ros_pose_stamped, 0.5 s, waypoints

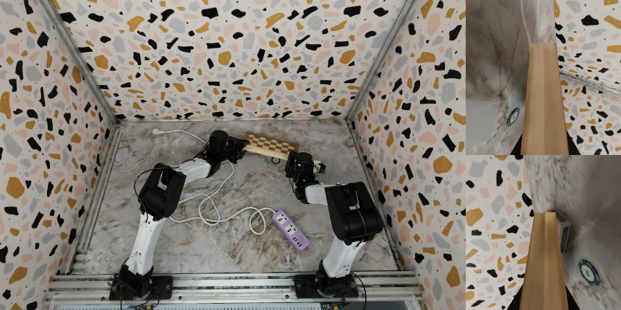R 471 -246 88, 91 1 -42, -42 14 -90, 29. L 529 -60 90, 59 -71 -39, 42 -14 90, 29. Camera -122 -4 964, 57 0 -82, -1 -100 -1
right_pose: {position: {x: 0.4712, y: -0.2461, z: 0.0881}, orientation: {x: -0.555, y: 0.636, z: -0.350, w: 0.407}}
right_gripper: {position: 0.0291}
left_pose: {position: {x: 0.5286, y: -0.0600, z: 0.0902}, orientation: {x: 0.744, y: 0.375, z: 0.126, w: 0.539}}
left_gripper: {position: 0.0292}

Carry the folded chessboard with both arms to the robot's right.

right_pose: {position: {x: 0.3935, y: -0.4204, z: 0.1090}, orientation: {x: -0.624, y: 0.559, z: -0.306, w: 0.452}}
right_gripper: {position: 0.0000}
left_pose: {position: {x: 0.4104, y: -0.2255, z: 0.1101}, orientation: {x: 0.692, y: 0.448, z: 0.195, w: 0.531}}
left_gripper: {position: 0.0000}
